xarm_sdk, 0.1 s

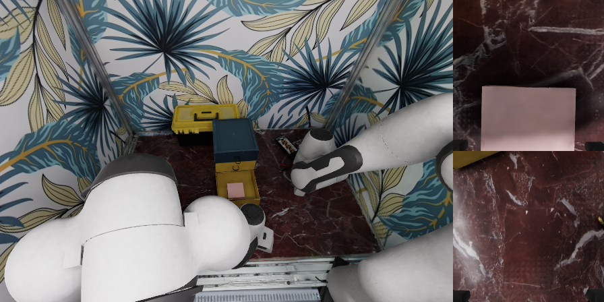R 380 -252 121, 0 -1 -100, 96 -29 0, 78. L 151 -16 37, -1 0 -100, -33 -94 0, 78. Camera -67 64 872, 63 -2 -78, -1 -100 1
right.set_servo_cartesian([379.5, -251.6, 121.3, 179.9, 0.5, 73.4])
right.set_gripper_position(845)
left.set_servo_cartesian([151.2, -15.9, 36.9, -180.0, 0.4, -19.1])
left.set_gripper_position(850)

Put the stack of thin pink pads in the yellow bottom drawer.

right.set_servo_cartesian([379.6, -251.5, 121.2, 179.9, 0.5, 73.4])
right.set_gripper_position(846)
left.set_servo_cartesian([153.8, -18.4, 34.0, -180.2, 0.1, -19.4])
left.set_gripper_position(845)
